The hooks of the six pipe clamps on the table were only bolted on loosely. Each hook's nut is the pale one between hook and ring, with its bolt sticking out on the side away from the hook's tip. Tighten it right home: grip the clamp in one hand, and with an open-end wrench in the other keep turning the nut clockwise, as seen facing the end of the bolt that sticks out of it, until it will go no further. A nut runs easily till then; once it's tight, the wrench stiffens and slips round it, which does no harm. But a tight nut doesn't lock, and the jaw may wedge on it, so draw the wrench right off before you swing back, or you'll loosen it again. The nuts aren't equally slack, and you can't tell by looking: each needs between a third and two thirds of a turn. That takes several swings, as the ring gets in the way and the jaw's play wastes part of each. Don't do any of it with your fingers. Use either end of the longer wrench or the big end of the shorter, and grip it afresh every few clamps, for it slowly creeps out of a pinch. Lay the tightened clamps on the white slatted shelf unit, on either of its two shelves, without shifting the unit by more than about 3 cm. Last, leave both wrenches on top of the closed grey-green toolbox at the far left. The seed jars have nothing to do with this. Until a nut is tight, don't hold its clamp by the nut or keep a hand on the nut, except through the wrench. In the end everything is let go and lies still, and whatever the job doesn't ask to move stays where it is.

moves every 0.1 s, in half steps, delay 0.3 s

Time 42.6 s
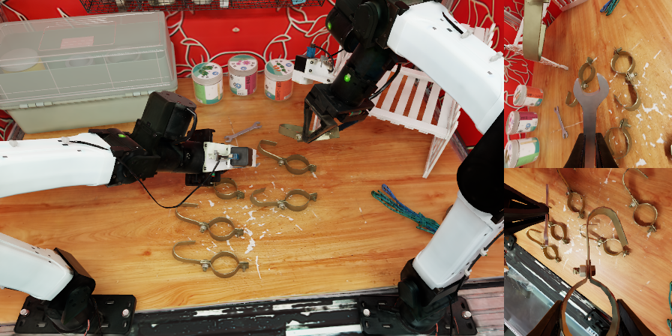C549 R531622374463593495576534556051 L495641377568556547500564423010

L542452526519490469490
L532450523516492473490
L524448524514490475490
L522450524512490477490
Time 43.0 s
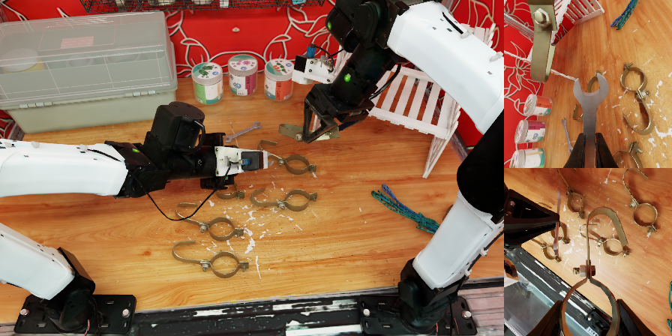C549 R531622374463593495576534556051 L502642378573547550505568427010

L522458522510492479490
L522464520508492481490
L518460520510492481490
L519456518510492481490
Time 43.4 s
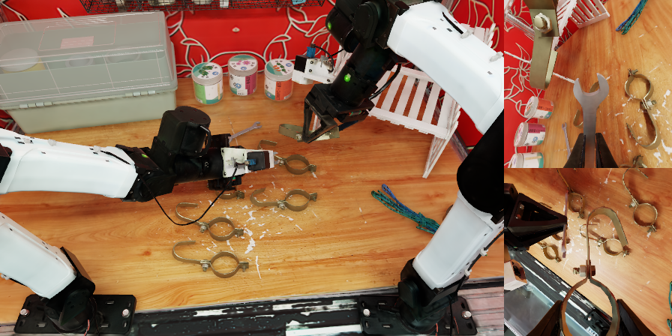C549 R531622374463593495576534556051 L505642379574544551509569428010

L518456520510492481490
L517456517510492481490
L515454517509494483490
L513450515511494483490
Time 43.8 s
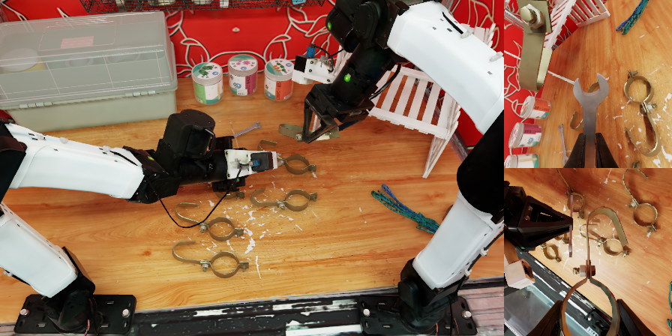C549 R531622374463593495576534556050 L506644380574544552511567427010

L511448515511494483490
L511450515511494483490
L511450515511494483490
L511454513511496485490
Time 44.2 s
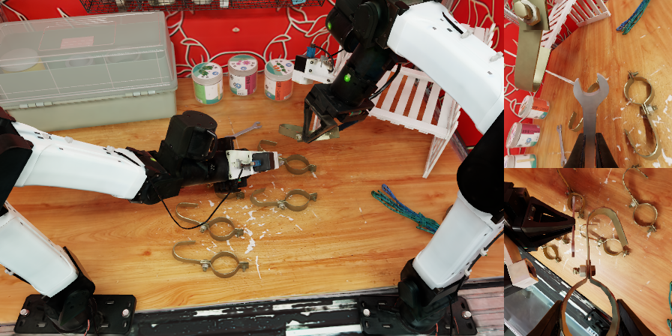C549 R531622374463593495576534556050 L507645380574544552512567426010

L507462511509498489491
L505470506507498493490
L504478504504498494490
L502482504
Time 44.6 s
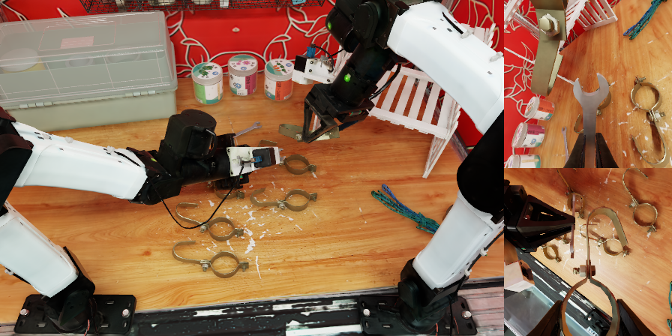C549 R531622374463593495576534556050 L508642381574539554516568429010

L502484502
L502486502
L502490502
L500496500
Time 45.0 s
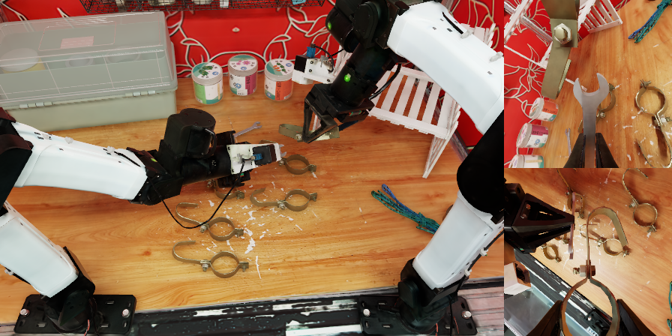C549 R531622374463593495576534556050 L508640382575537555518569430010

hold
L500504500
L498504500
L500504500
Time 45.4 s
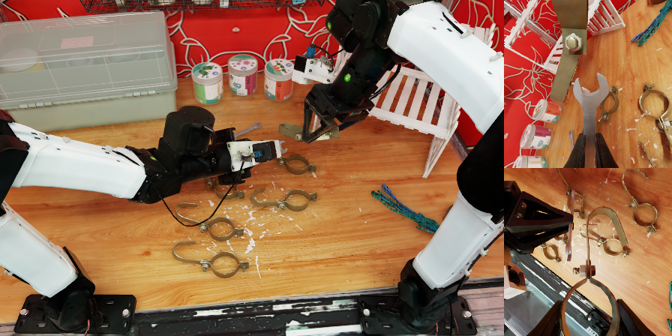C549 R531622374463593495576534556050 L508638382575535556519569431010

L500504500
L500504500
L500506500
L500504500
L500504500
L502506496494498500490
L504508494488496495490
L509514489479492488491
L513516485469486481491
L518520481464484477491
L517524483460480475491
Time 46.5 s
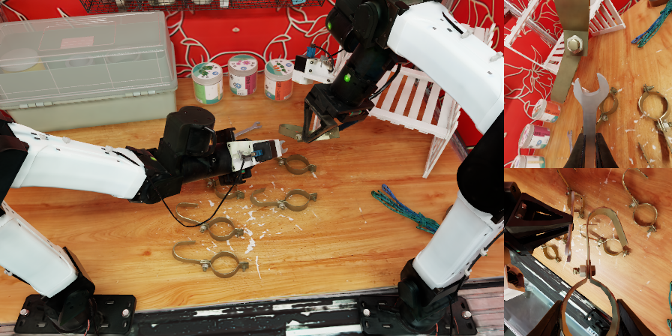C549 R531622374463593495576534556050 L509638382575535556521567429010

L517526485458480472491
L515524487458478472490
L511518493468482479490
L508516495471484482490
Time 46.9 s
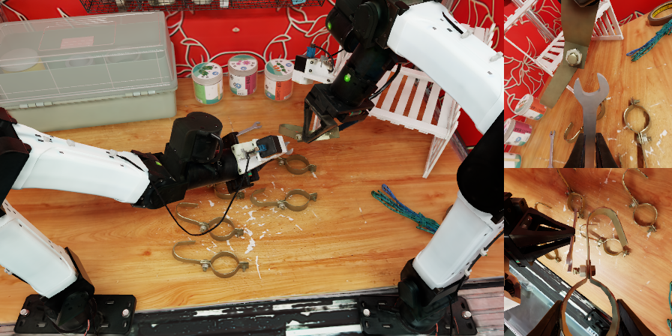C549 R531622374463593495576534556050 L512639378576536554532552421010

L508516495473486482490
L512514495475486482490
L515512493473486482490
L515510493473486482490
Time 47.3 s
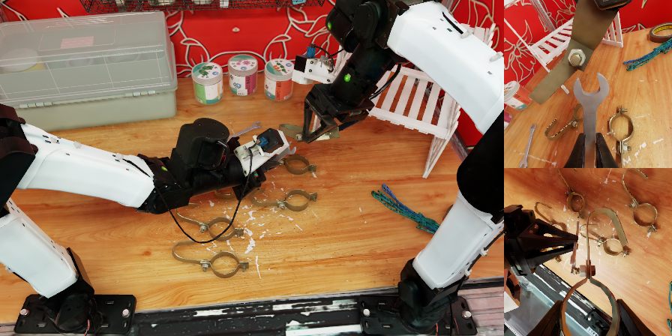C549 R531622374463593495576534556050 L514640376576536555543535417010

L510506499481488486490
L508506503489492491490
L506508504492494495490
L506508504496496498490
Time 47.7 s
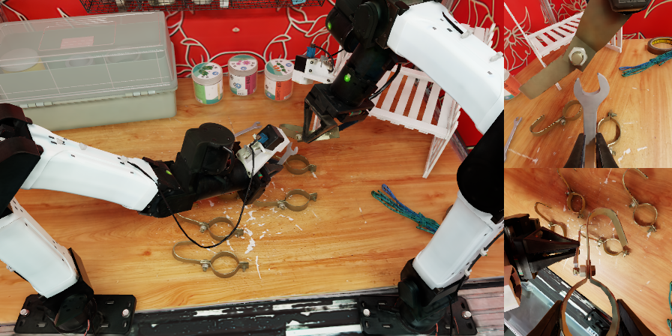C549 R531622374463593495576534556050 L516641374576537554550522416010

L506506502
L504506502
L504508502
L504508502
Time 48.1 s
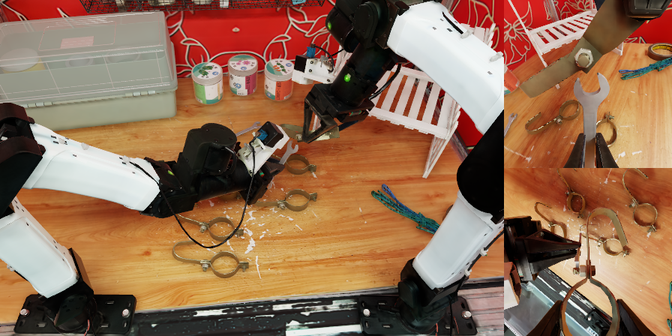C549 R531622374463593495576534556050 L516641374575537555553516417010

L504506502
hold
hold
hold
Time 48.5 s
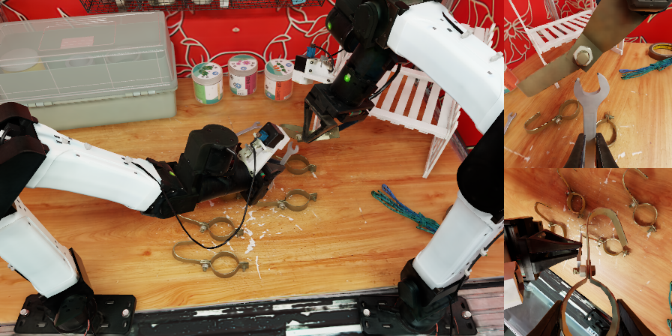C549 R531622374463593495576534556050 L517642374575537555554516417010

hold
hold
hold
hold
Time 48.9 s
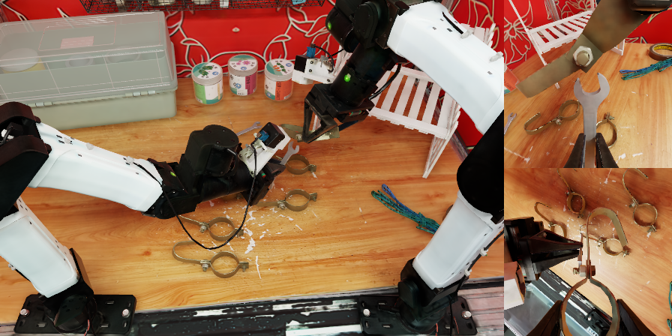C549 R531622374463593495576534556050 L517642375575536556554516417010

L502498502498500500490
L504494504496498498490
L506490504498500500490
L502494504
L500500502
L496506500498500506490
L496508500492500503490
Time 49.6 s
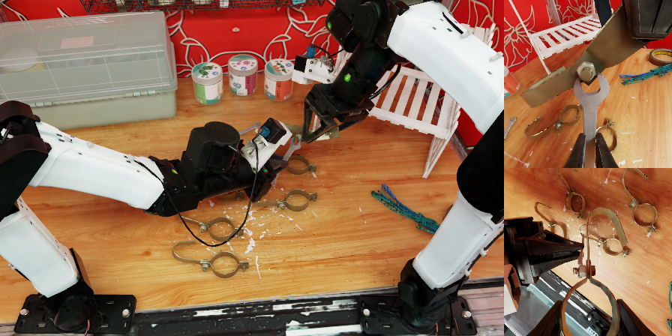C549 R531622373463593495576534556050 L518639376575534556555515418010

L494508500488498499490
L494508498484496495491
L494510496482494495490
L494510496492498501491
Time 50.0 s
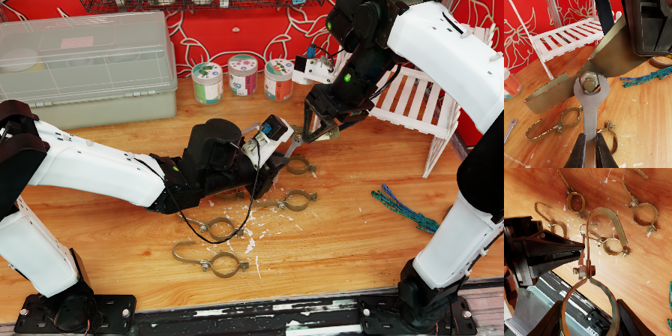C549 R531622373463593495576534556050 L519638376575534556555514418010

L494510498503504510490
L492510499513506517490
L492512499518510522490
L494510500509504513490
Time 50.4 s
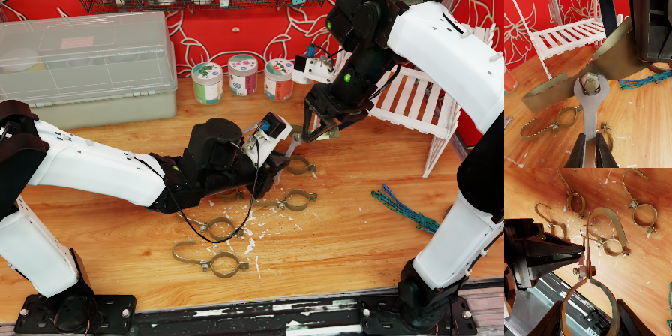C549 R530622374462593496576534556050 L519638376576534556556509418010

L494508500496500504490
L494508498486496495490
L494508498481494492491
L496506498490498497491
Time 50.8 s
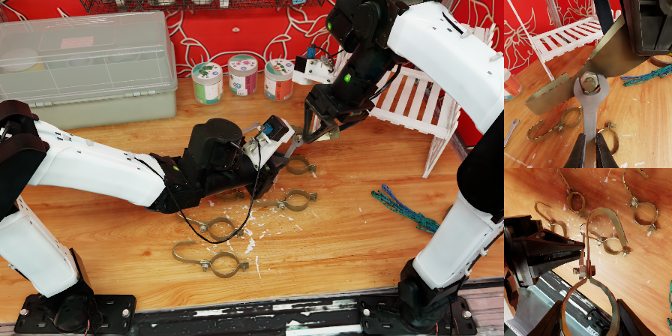C549 R531622373463593495576534556050 L519638376575535556554516418010

L496504500500502506490
L496504500503504508490
L496504500501504508490
L496506498502502506490
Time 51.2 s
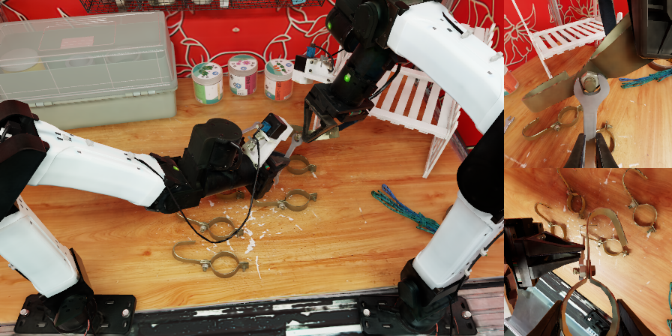C549 R531622374462593496576534556050 L519638376575535556556511418010

L494508498500502506490
L494508498500502506490
L494506498
L496506498
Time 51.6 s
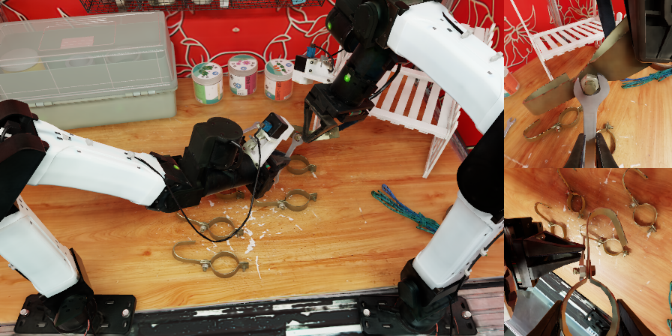C549 R531622374463593495576534556050 L519638376575535556555512418010

L496502498
hold
L498496500
L498496500
L498494500
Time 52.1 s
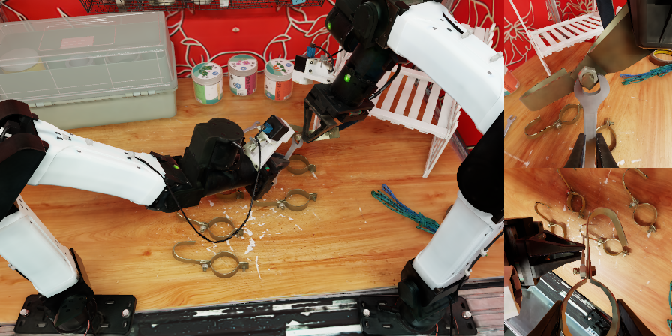C549 R531622374463593495576533556050 L519639376575537556555514417010

L500494500
L500494500
L500494502
L500496502
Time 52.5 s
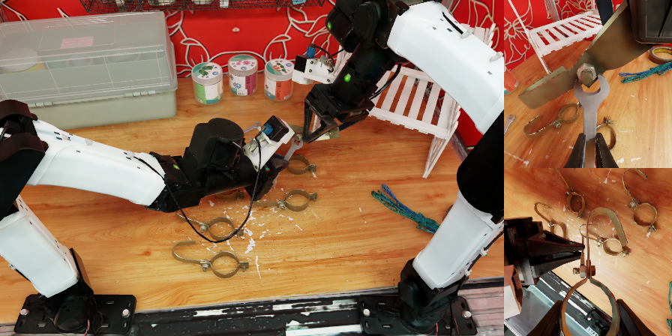C549 R531622374463593495576533556050 L518640375575538555554514417010

L500496502
hold
hold
L504494498496498496490
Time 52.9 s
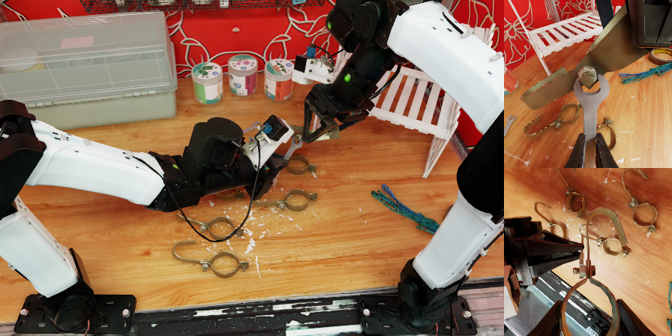C549 R531622374463593495576533556050 L518639375575537555554514417010

L506492497493496491490
L508488497489494491490
L508486497489494489491
L506488498494496496490
L500496502500498502490
L498496506511504509490
L495496508519508514490
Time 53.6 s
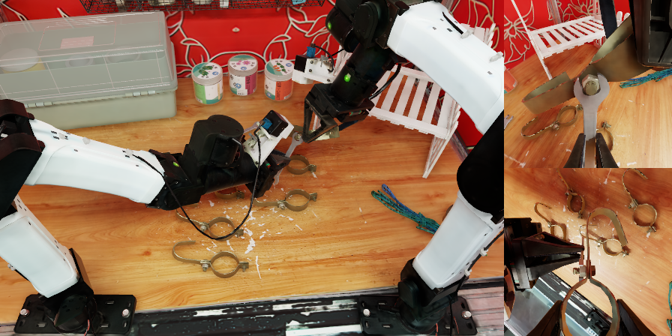C549 R531622374463593496576533556050 L519638376575536555556509418010

L495494512530514521490
L491492515538516527490
L491490517542518531490
L490488519546520532490
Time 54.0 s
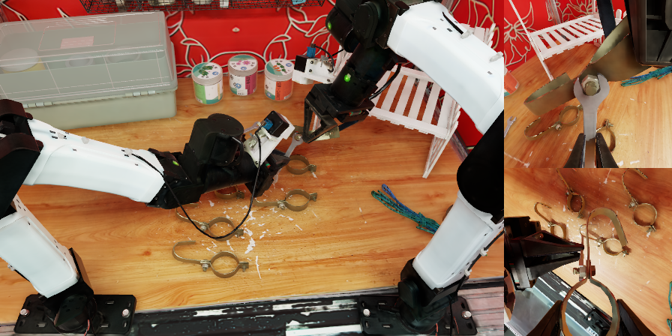C549 R531622374463593495576533556050 L519638376575537555554515417010

L492486519545522534490
L495484518547522534490
L495482518547522534490
L497482516547522534490
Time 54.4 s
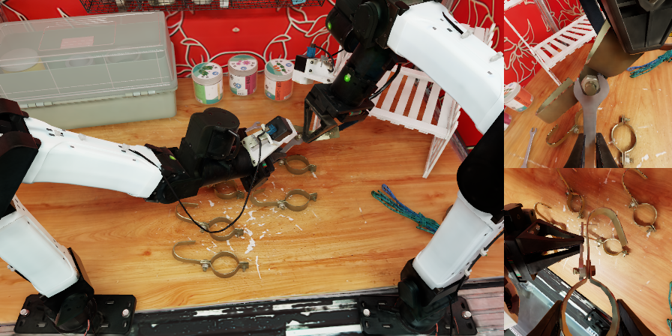C549 R531622374463593495576533556050 L517637379575537555543537418010

L499480514545522534490
L499480514545524534490
L501478512545524534490
L501478510545524534490
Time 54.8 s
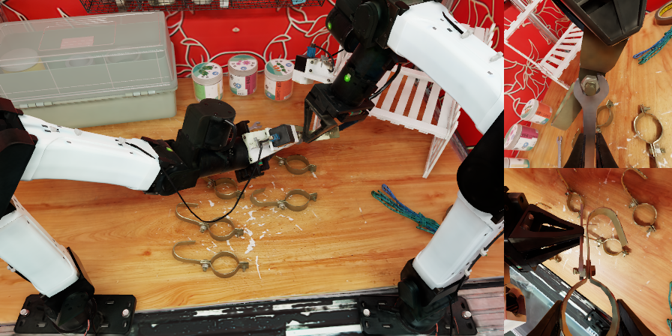C549 R531622374463593495576533555050 L516635382574537556527560425010

L503478508545524534490
L505478506545524534490
L506476504545524534490
L508476505545524534490
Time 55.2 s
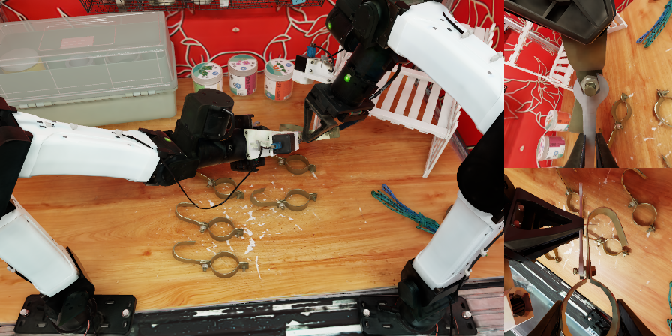C549 R531622374463593495576533555050 L515632385574537556508578438010

L508476503545524534490
L508476501545526534490
L510476499545526534490
L512478499543526534490
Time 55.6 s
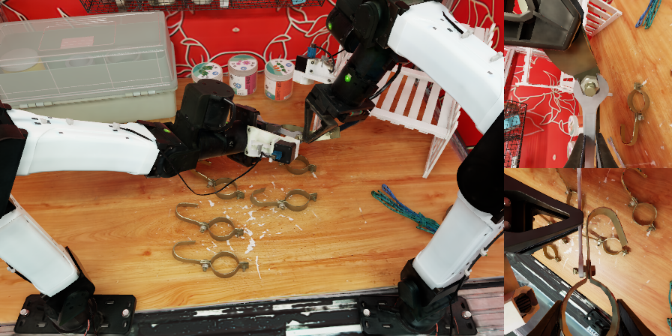C549 R531622373463593495576534555050 L515628387574537557488590457010

L512478497543524534490
L512480495543524534490
L515480493543524534490
L517482491543524536490
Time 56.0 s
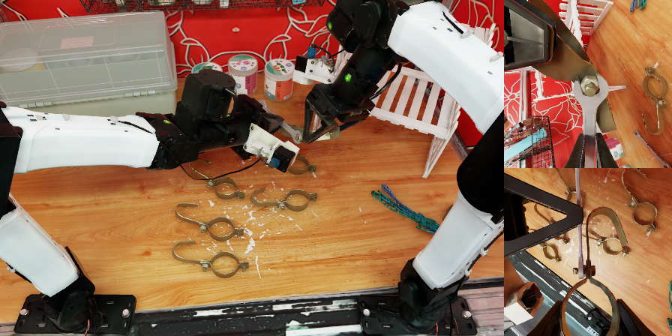C549 R531622373463593495576534555050 L516625388574536557470593480010

L515486491538522531490
L513490493534518529490
L506498497517510515491
L500506502502504504491
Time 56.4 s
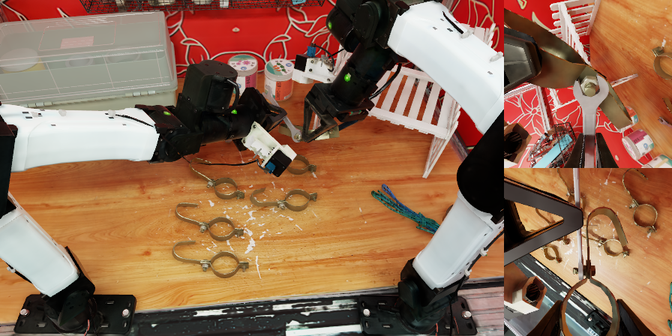C549 R530622374462592496576534555050 L517621389574536557456590500010

R504500500 L496510506492498497491
R504500500 L493512507486498495491
R504500500 L489512513488498495491
R504502500 L486510519490498495491
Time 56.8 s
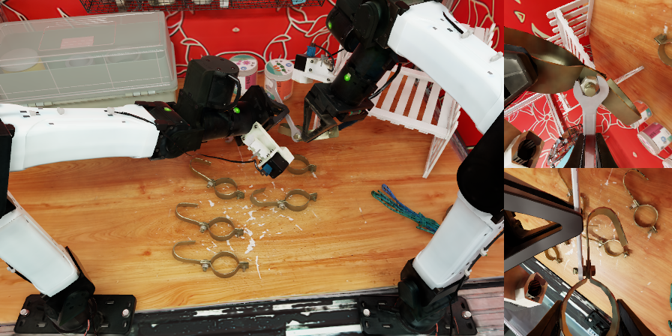C549 R530622374462592495576534555050 L518619389574535557449585514010

R504502500 L484510521492496497490
R504500500 L486508519494498500490
L493508507494500500490
L498508502494502500490
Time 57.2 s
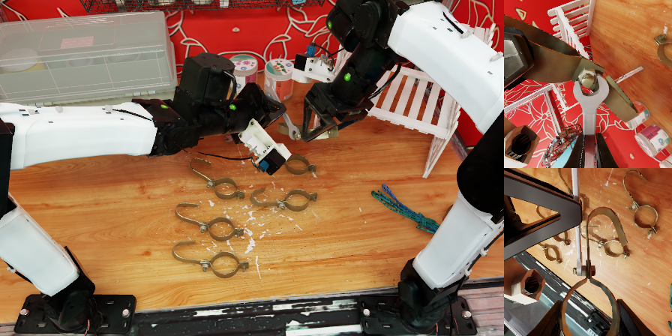C549 R530622374462592495576534555050 L516619391575535556451586511010

R496498504 L498512498490500497490
R496498504 L496514496487498493490
R498498504 L492522495475492486490
L491532493468488479490
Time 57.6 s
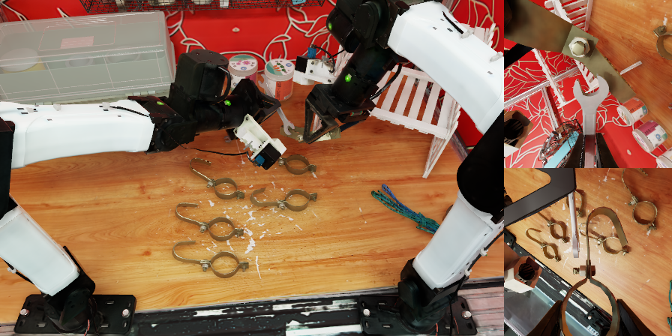C549 R531622373463593495576534555050 L514619393574535557451587510010

L489542489458486474490
L489550485454484470490
L491548483451482466490
L493544483451480464490
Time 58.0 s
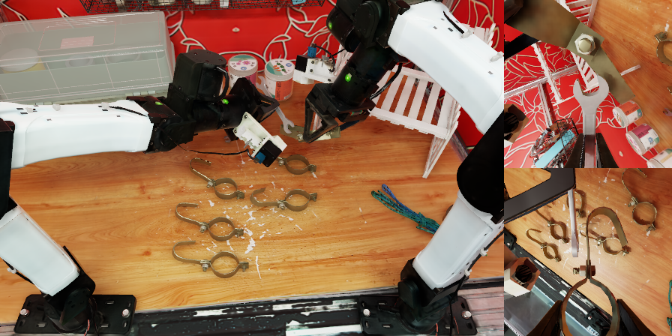C549 R531622373463593495576533555050 L513620393574535557456590501010

L497540482451478462490
L500536480451478462490
L502536478451478462490
L500534478453478464490
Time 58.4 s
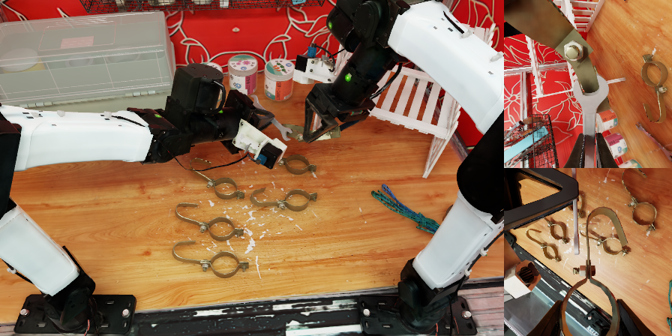C549 R531622373463593495576533555050 L511627392574537556470593478010

L501528482464484473490
L503526482468484475490
L503524482470484475490
L504528480468486477490
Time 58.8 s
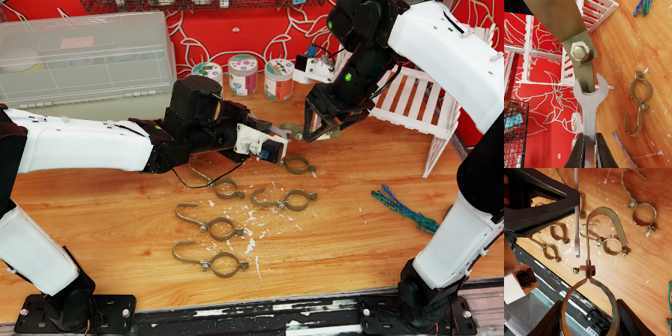C549 R531622374463593496576533556050 L511631390574537556488589457010

L501526484475488484490
L503524486475488484490
L505526484475488484490
L505530482475488484490
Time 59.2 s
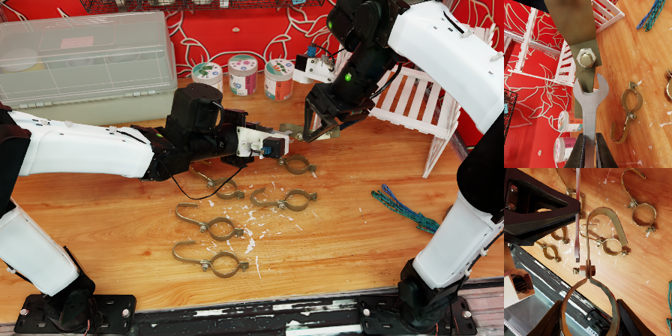C549 R531622374463593496576533556050 L511632388575536556501584445010

L503530486479490488490
L503530490483492493490
L501528492488494497490
L501528492490496499490
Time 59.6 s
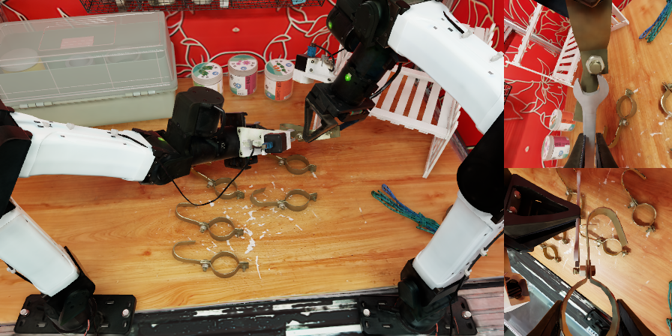C549 R531622374463593496576533556050 L512632387575535556510578438010

L503528492492498499490
L503528492492498501490
L503528492494500502490
L502524494
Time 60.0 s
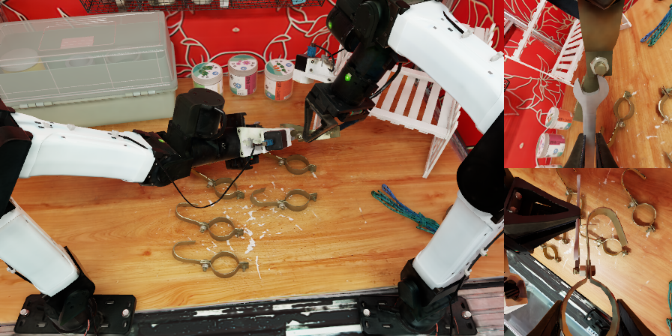C549 R531622374463593496576533556050 L512632387575535557514575436010

L500520496
L498514498
L498512498
L498510498
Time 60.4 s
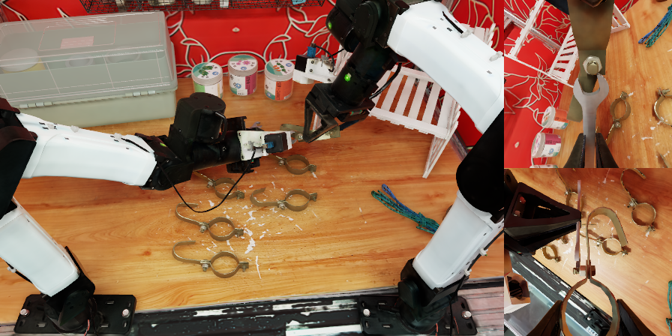C549 R531622374463593495576533555050 L513634386575535556515574434010

hold
hold
hold
hold
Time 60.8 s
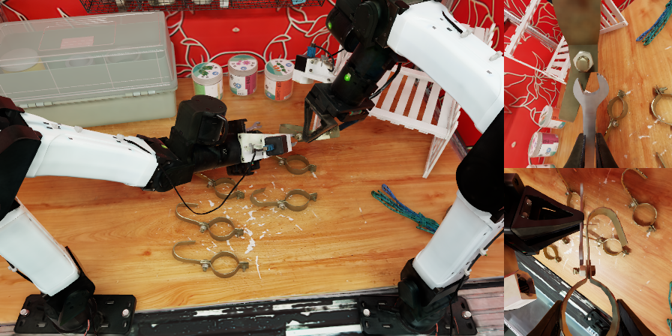C549 R531622374463593495576534555050 L513636386575536556514573434010

hold
L500496500
L500494500
L500494500
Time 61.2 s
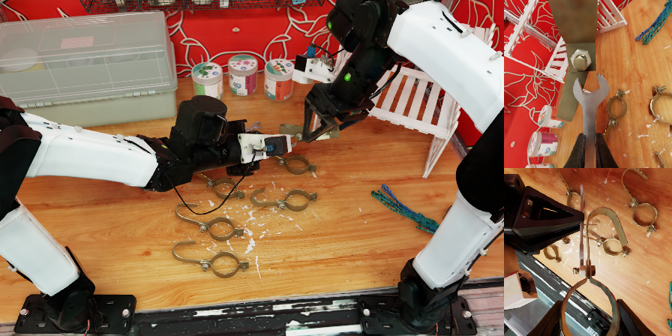C549 R531622374462593495576534555050 L513636386574537556514573433010

L500494500
L504492498498498496490
L506492497495496494490
L508488497496498496490
L508484499
L506482502
L508476505
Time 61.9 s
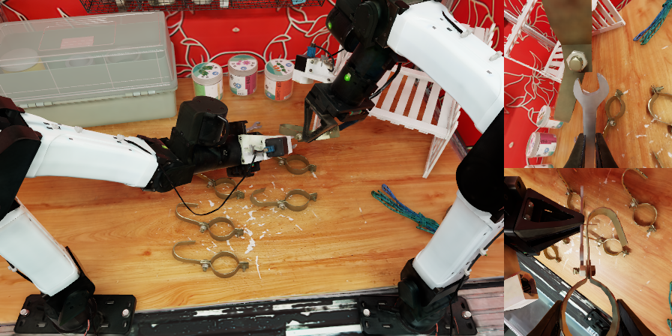C549 R531622374462593495576534555050 L513637385575537555513573433010

L507472507499494492490
L507470509495492488490
L505472510491490485491
L505472510487488483491
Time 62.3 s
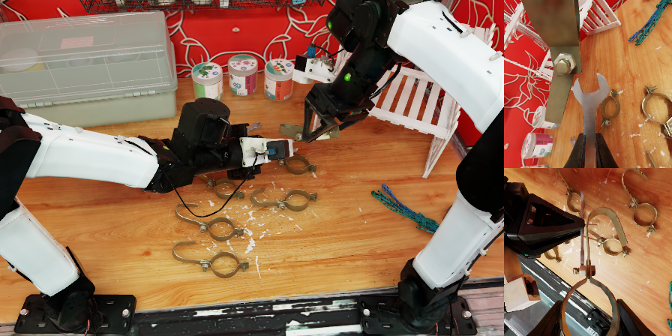C549 R531622374462593495576534555050 L513638384575539554512571431010

L505472510499494492491
L505472510510498499491
L505472510520504506490
L503474510525506510490
